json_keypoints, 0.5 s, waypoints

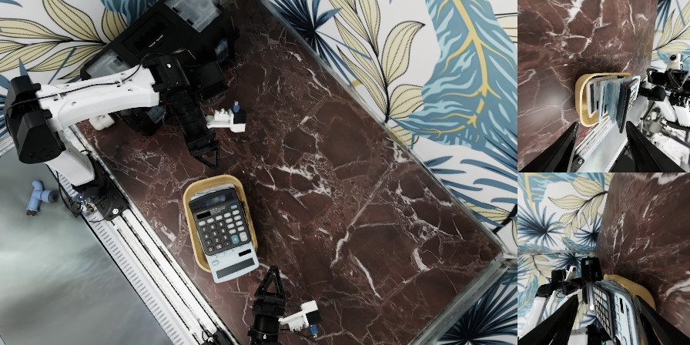R 226 -181 143, 72 62 -31, -18 -27 -95, 74. L 286 121 169, -14 -65 -75, -22 -71 66, 63. Camera 239 -108 923, 14 17 -97, 77 -64 0
{"right": {"points": [139.2, -255.2, 180.5, 234.0, -168.2, 188.0, 217.4, -193.3, 98.8]}, "left": {"points": [303.0, 199.5, 258.3, 277.0, 91.6, 196.5, 295.6, 151.0, 141.1]}}

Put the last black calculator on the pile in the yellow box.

{"right": {"points": [138.7, -254.9, 180.7, 233.5, -167.6, 188.4, 216.3, -192.8, 98.2]}, "left": {"points": [320.9, 232.6, 261.3, 311.6, 123.0, 193.8, 331.0, 196.7, 137.8]}}
